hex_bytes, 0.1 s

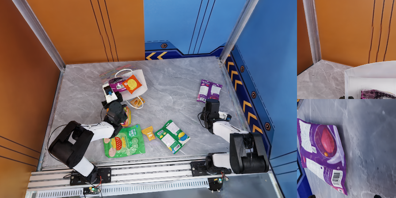R 346 899 472, 24 66 71, -21 75 -62, 58. L -221 738 496, -49 -5 87, 87 0 49, 3. Camera 954, 0 86 51, 100 1 0

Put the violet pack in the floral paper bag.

7FA7F67FE80A7FC8056B3800800800800800800FFF
